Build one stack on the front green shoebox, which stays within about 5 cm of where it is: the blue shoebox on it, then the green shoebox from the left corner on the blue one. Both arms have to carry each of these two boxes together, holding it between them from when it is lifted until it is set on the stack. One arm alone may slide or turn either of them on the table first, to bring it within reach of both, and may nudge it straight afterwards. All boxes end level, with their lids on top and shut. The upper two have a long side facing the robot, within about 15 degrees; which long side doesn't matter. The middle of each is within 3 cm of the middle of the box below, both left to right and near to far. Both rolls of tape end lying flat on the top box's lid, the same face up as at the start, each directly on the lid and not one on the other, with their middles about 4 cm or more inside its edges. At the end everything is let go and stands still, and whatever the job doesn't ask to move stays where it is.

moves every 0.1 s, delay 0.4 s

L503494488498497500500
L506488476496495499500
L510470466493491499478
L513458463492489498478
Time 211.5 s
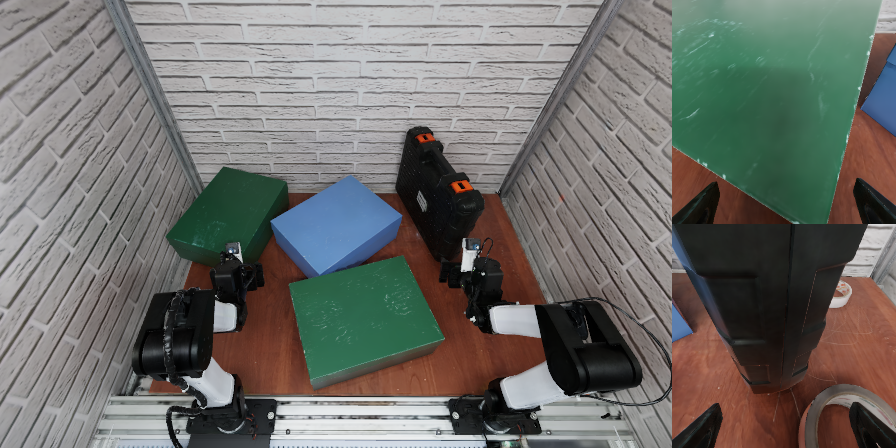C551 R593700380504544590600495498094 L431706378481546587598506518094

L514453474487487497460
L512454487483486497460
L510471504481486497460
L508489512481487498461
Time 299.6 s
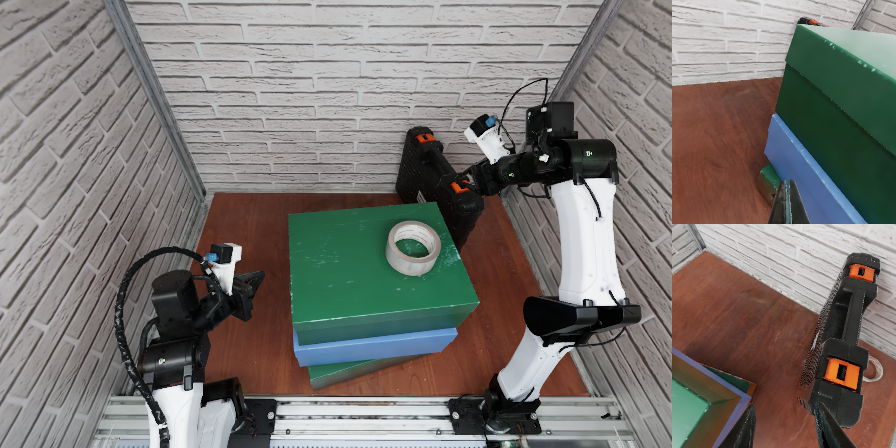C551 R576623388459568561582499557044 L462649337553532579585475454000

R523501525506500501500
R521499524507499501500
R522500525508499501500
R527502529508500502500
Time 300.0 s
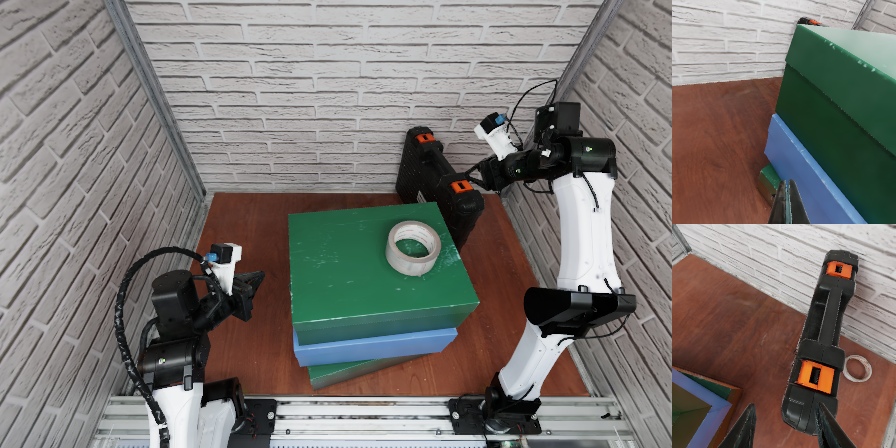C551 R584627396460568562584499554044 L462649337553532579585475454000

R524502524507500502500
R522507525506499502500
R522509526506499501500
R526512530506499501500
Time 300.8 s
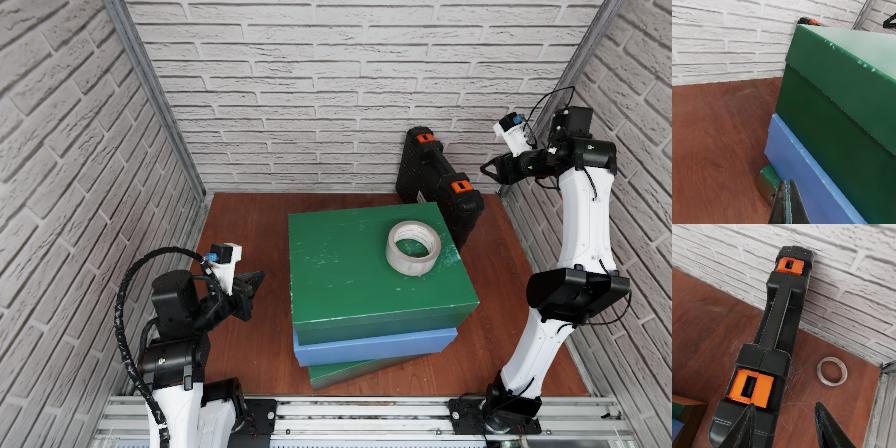C551 R600635410464564568587498549044 L462649337553532579585475454000

R518516524504498502500
R516522524503499502500
R513520523504498501500
R513521525505498501500
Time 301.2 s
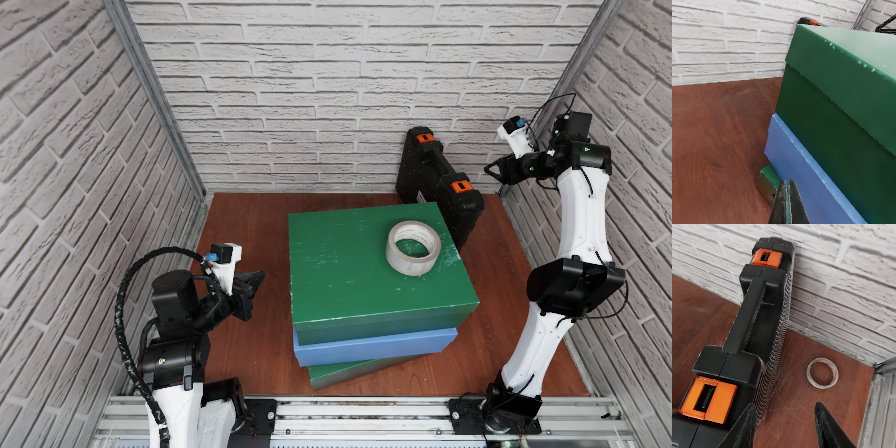C551 R606641416465563569588497547044 L462649337553532579585475454000

R512519521504498501500
R511528521501498501500
R509532520
R508535523501497501500
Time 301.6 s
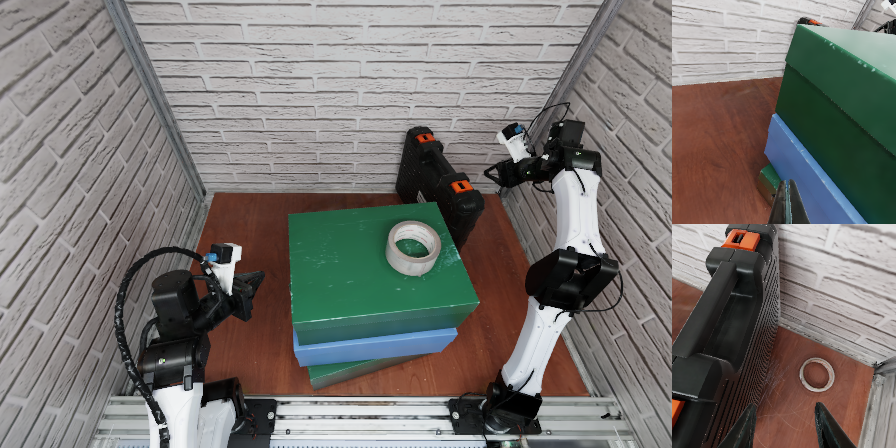C551 R610649422465563569589498547044 L462649337553532579585475454000

R507526518502497501500
R506528519502497500500
R504527518502497500500
R503533520502497500500
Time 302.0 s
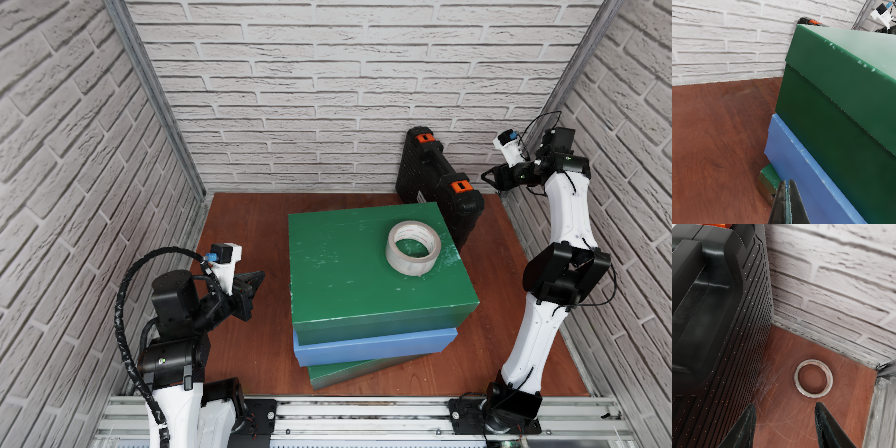C551 R613660427465565567589500546044 L462649337553532579585475454000

R502530516
R502535516500498501500
R501536517500498500500
R500539519501497500500
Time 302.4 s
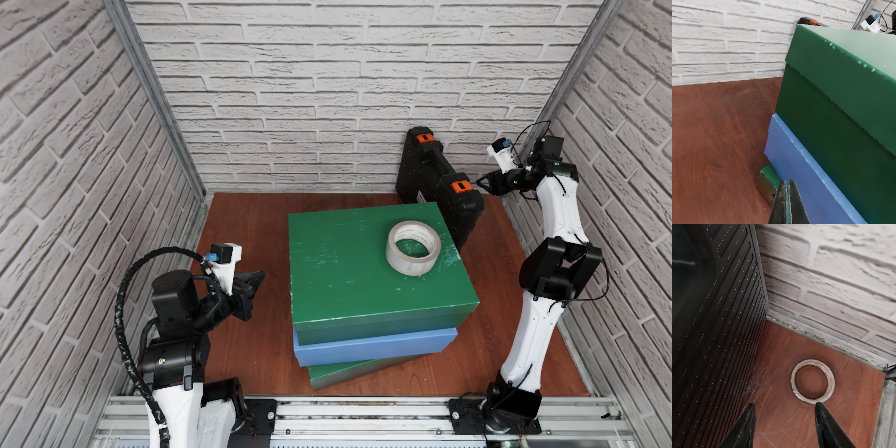C551 R614669432465566567588500547044 L462649337553532579585475454000

R499533515
R497534515500497500500
R497535515
R496537517
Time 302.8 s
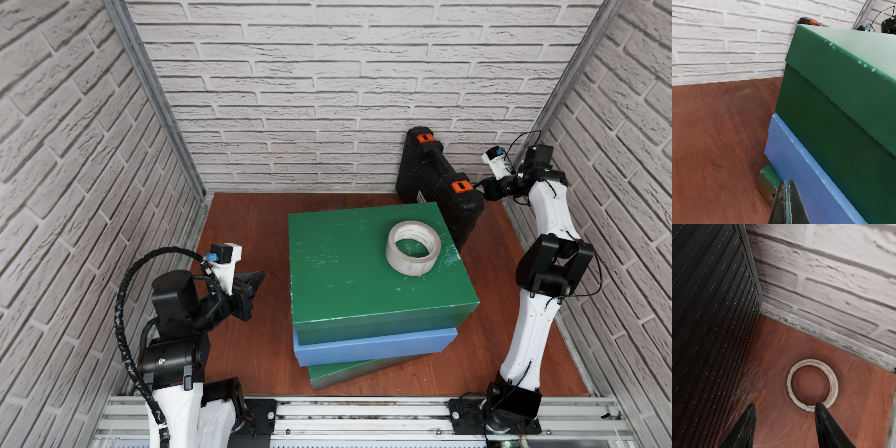C551 R615680436464567565588502547044 L462649337553532579585475454000

R497530515
R497528513501498499500
R498524512
R499522511
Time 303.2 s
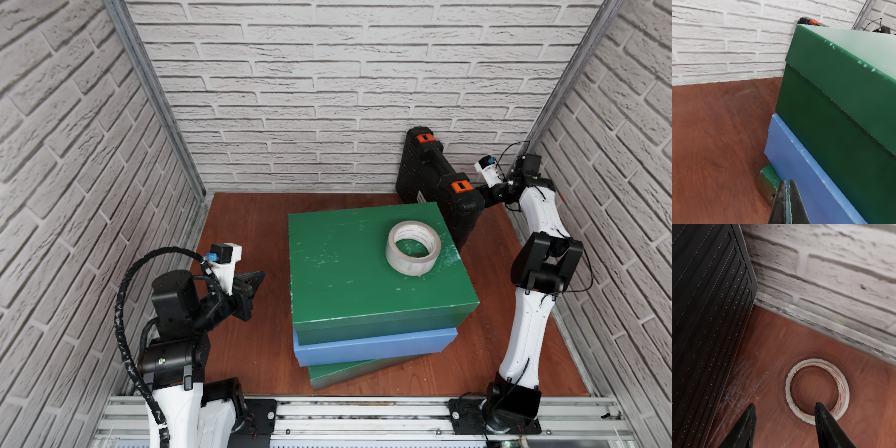C551 R614692439463568563588503548044 L462649337553532579585475454000

R499517511503499500500
R499510511504499500500
R499508510504499500500
R498511507
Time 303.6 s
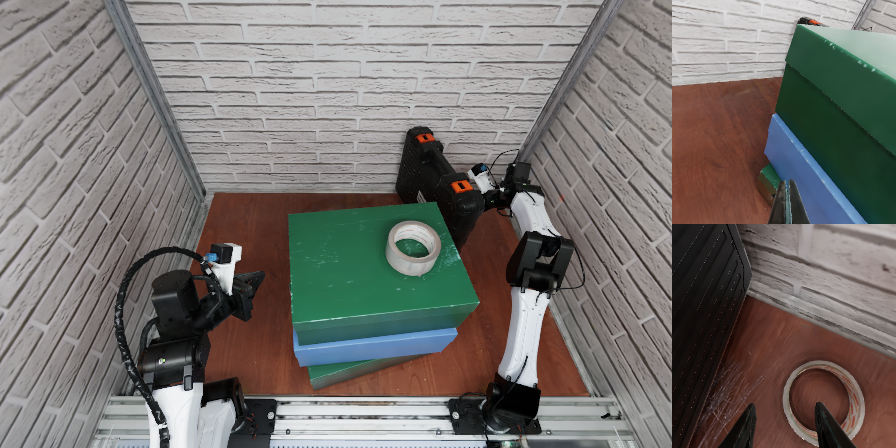C551 R614702441463570561588504548044 L462649337553532579585475454000

R498515506
R498517505
R498518505
R498515504
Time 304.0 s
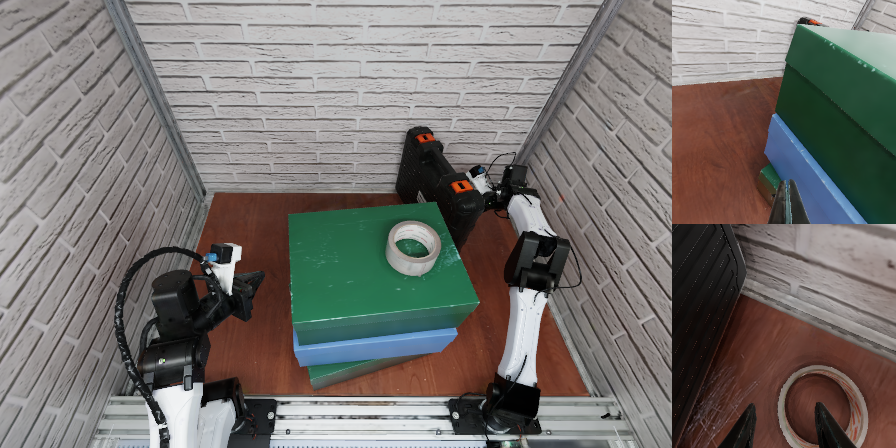C551 R614703443464568563588502548044 L462649337553532579585475454000

R498510503
R498506503
R498505503
R498506502
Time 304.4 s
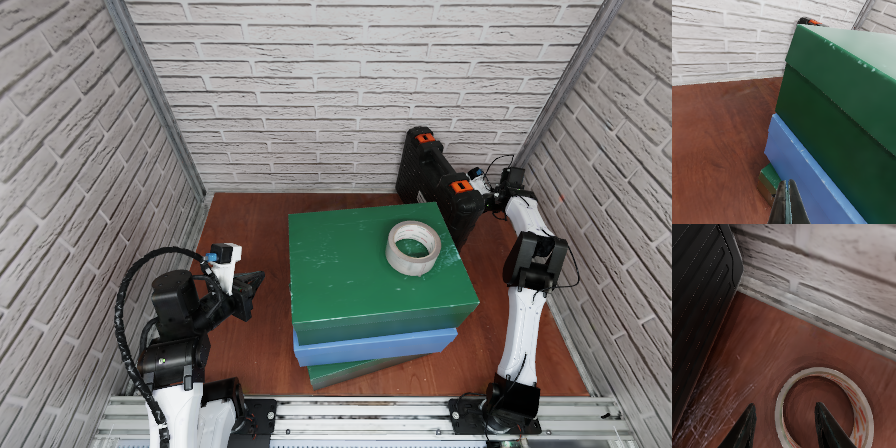C551 R614706444464569563587502548044 L462649337553532579585475454000

R498506502
R498505502
R498504501
hold
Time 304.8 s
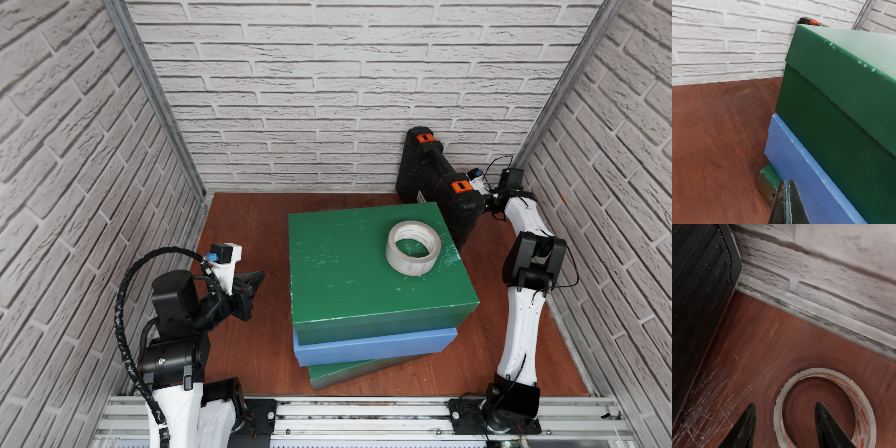C551 R614706444464568563587502548044 L462649337553532579585475454000

R499497501
R499496501
R499496501
R499497500
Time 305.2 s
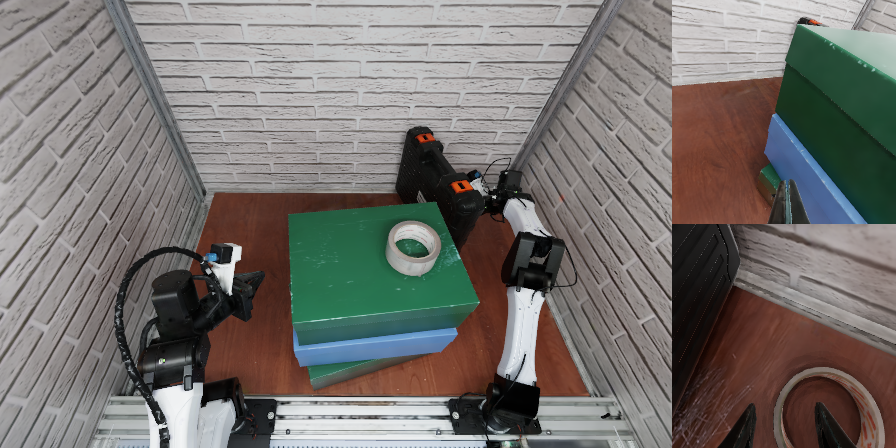C551 R613709444463569563587502548044 L462649337553532579585475454000

R499497500
R500497500
R500497500
R500498500
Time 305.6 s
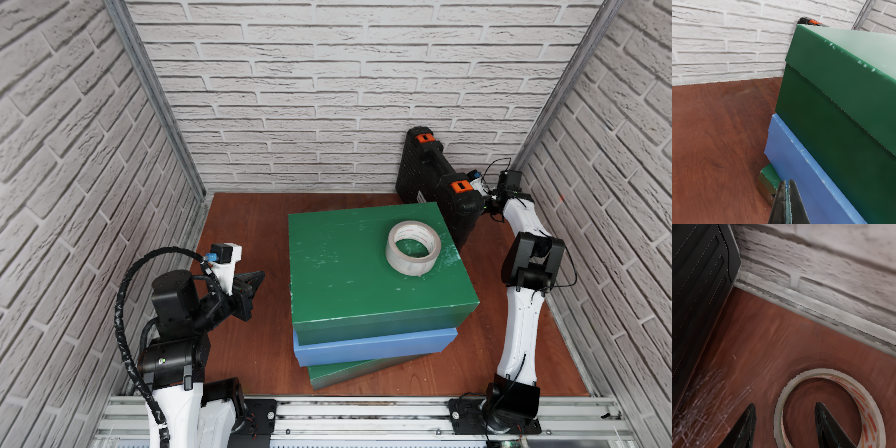C551 R613709445463568563587502549044 L462649337553532579585475454000

R500498500
R499508501
R498519502
R498526501
R498531499
R499526499498500500494
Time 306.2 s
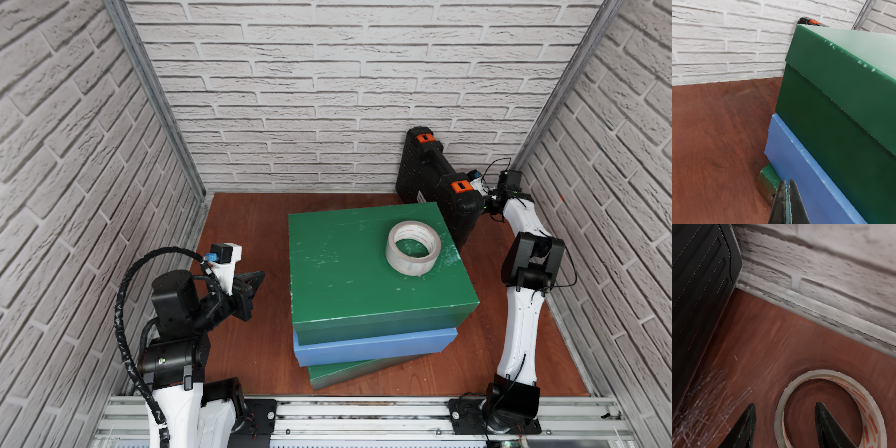C551 R613708445463568563587502549044 L462649337553532579585475454000

R500519499498500500494
R500513499498500500488
R500509499499500500488
R500508499499500500488
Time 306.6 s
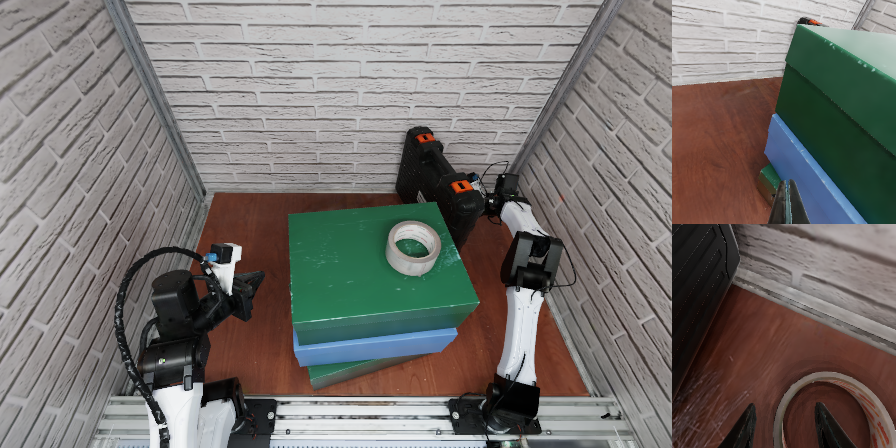C551 R613713445463567564587502549043 L462649337553532579585475454000

R500508499499500500488
R500508498499500500488
R500508498498500500489
R500507498498500500491
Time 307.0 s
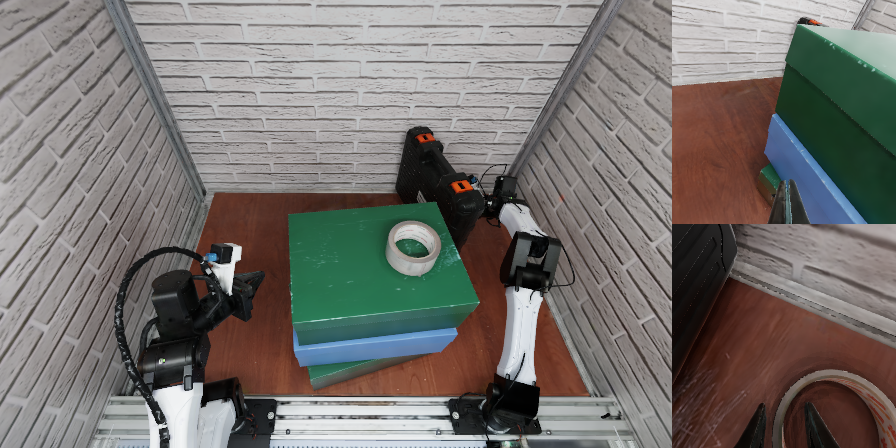C551 R613714445463567564587502549026 L462649337553532579585475454000

R500505498499500499493
R501504498499500499495
R501504498499501499495
R501504498498501500495
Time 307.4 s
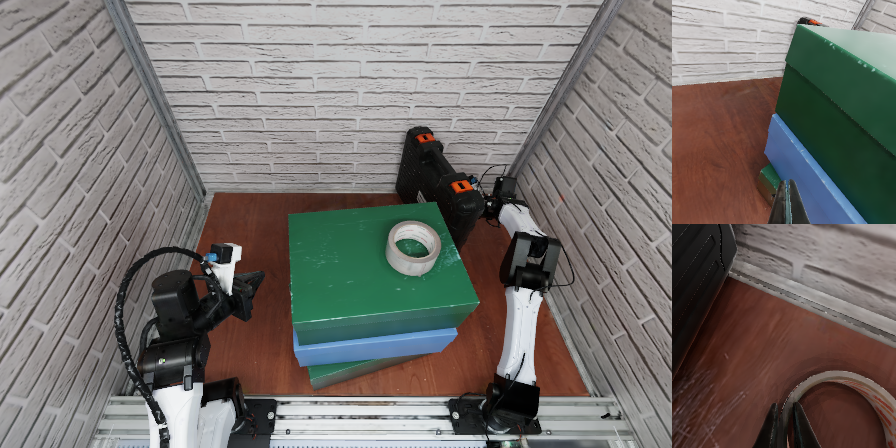C551 R612715445462567564587502549008 L462649337553532579585475454000

R501504498498501500504
R501494497
R501484498
R501464498
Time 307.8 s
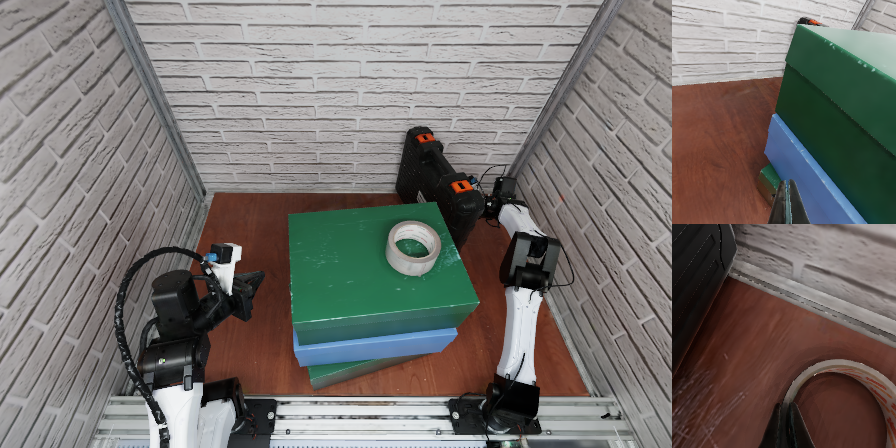C551 R612715446462567564587502549007 L462649337553532579585475454000

R500444499
R501449501
R500465500
R499487496
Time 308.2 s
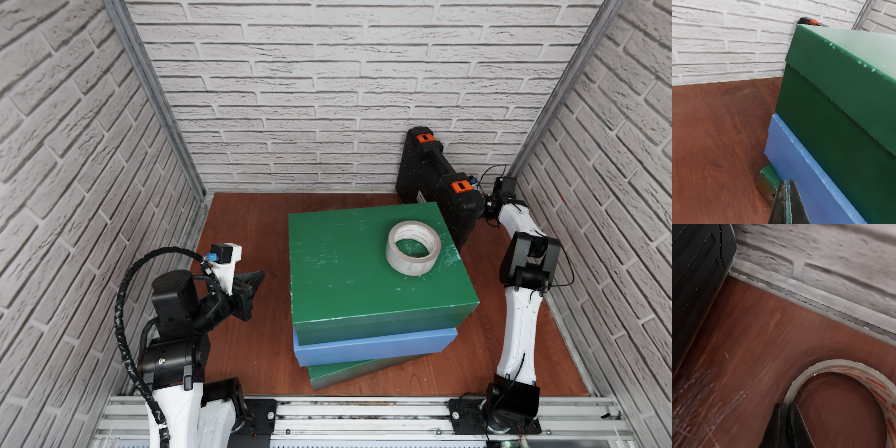C551 R612715445462569562587504549007 L462649337553532579585475454000

R499491496
R500487500
R501486502
R501486502503500499500
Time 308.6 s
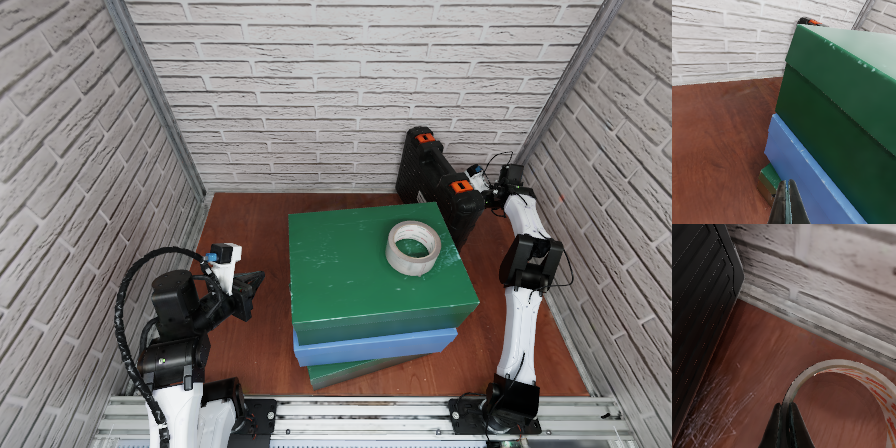C551 R613705445463569562587503549007 L462649337553532579585475454000

R501486503504500499500
R501487503504500499500
R501487503503500499500
R501488503503500499500
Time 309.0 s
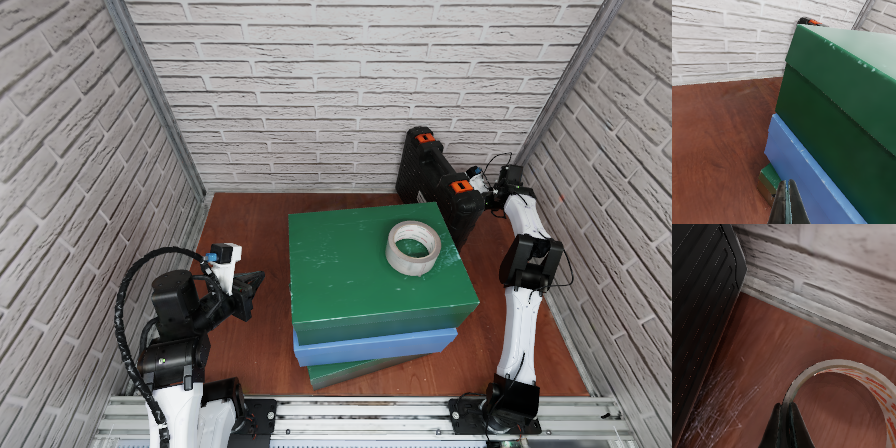C551 R612705444462570561587505549007 L462649337553532579585475454000

R501488503503500499500
R500489502
R501489502
R500490502
R500492501
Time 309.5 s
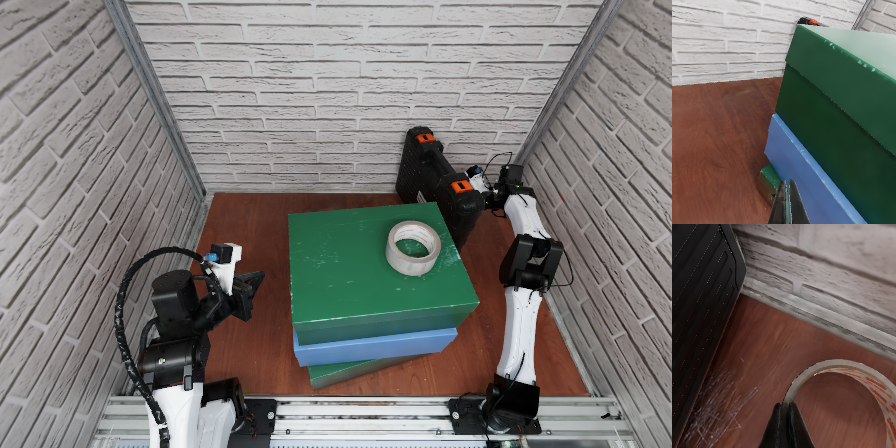C551 R613705445463570561587504549007 L462649337553532579585475454000

R500497501
hold
R500504499
R500504499
R500486495500499500500
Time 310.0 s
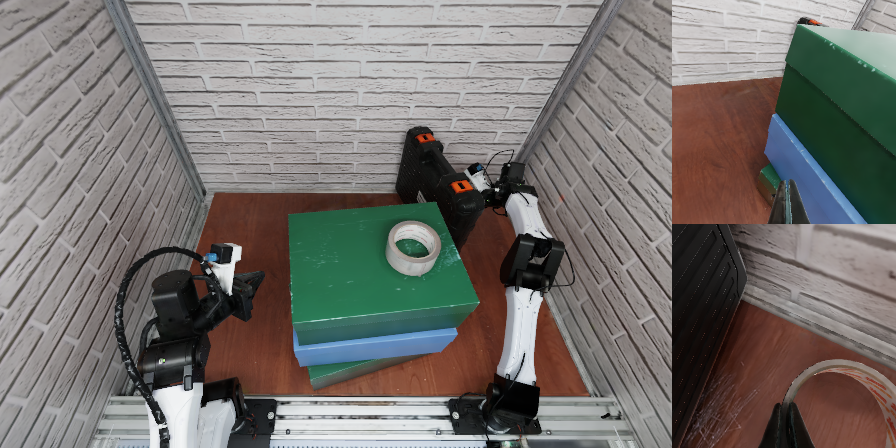C551 R613701445463568563587502549007 L462649337553532579585475454000

R500469490501498500500
R500447483503497500500
R501429479505496500500
R498421474507495500500
R496425471506495501500
R495434467504495502500
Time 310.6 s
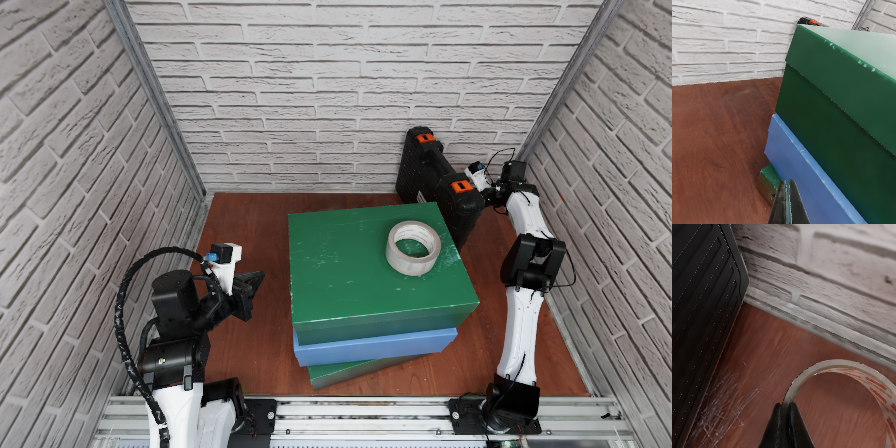C551 R612697444463568563587502549007 L462649337553532579585475454000

R493443464501495502500
R487450462500494502500
R483450461500494502500
R475449459500493502500
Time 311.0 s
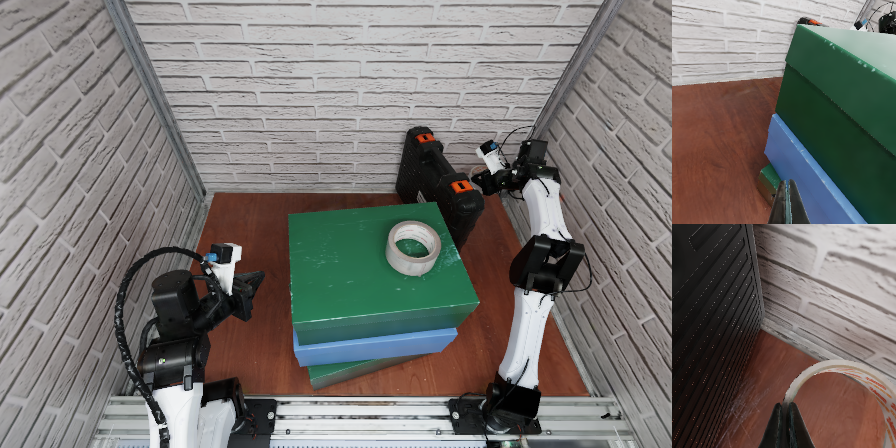C551 R611667438462561570585493552007 L462649337553532579585475454000

R469448458501493502500
R460454457500491501500
R450461456499490501500
R450475461496490502500
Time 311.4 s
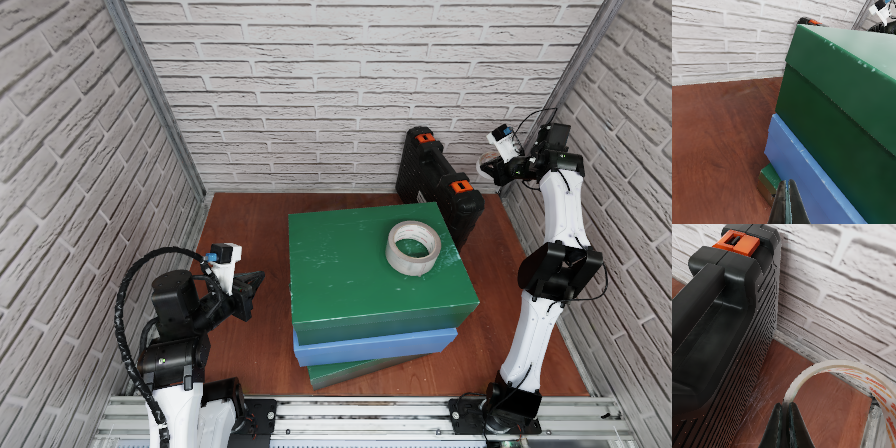C551 R607649428460558571583491555007 L462649337553532579585475454000

R455487467495491502500
R463497473493492502500
R475506482492495502500
R474507482492495501500
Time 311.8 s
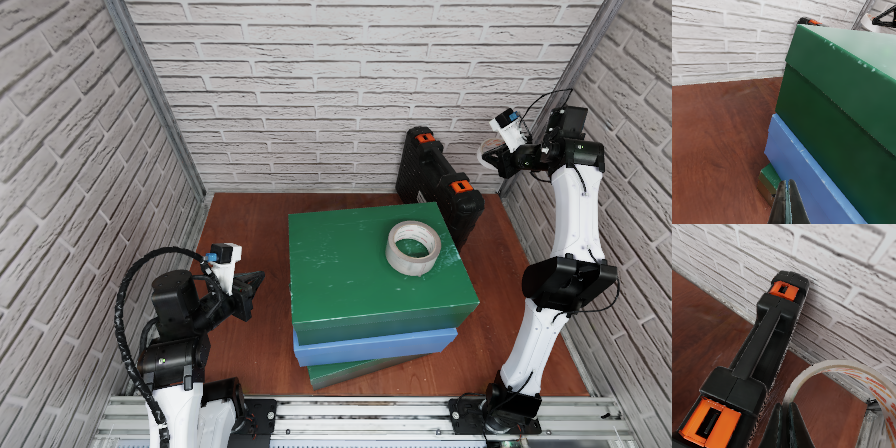C551 R594630415455555571578486561007 L462649337553532579585475454000

R470503480494495501500
R464497476495494500500
R472497479496496500500
R473498481496496500500
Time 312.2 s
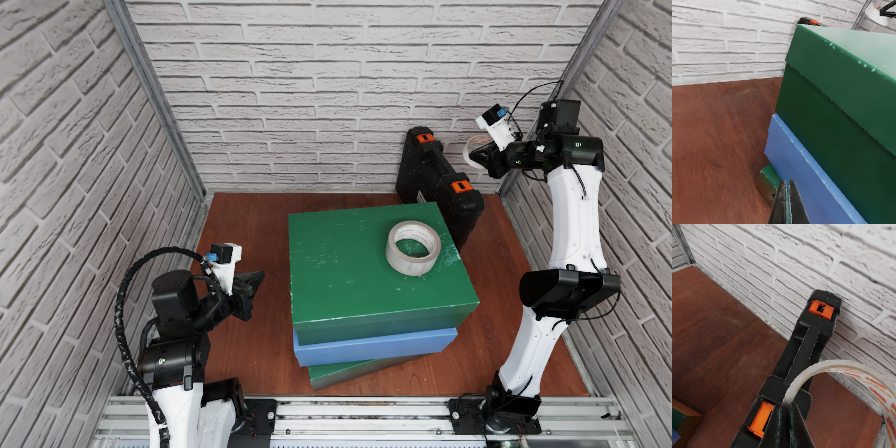C551 R583627409450556566574488566007 L462649337553532579585475454000

R473502481494497500500
R468506479493496500500
R473508483492497500500
R474508482493497500500
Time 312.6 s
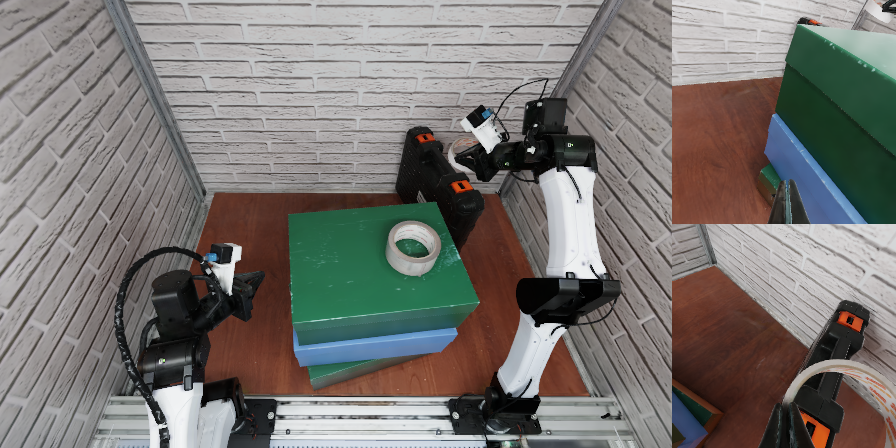C551 R572622402446556563569487571007 L462649337553532579585475454000

R474507482493497500500
R467505478494496499500
R474504482494497500500
R475506482494497499500
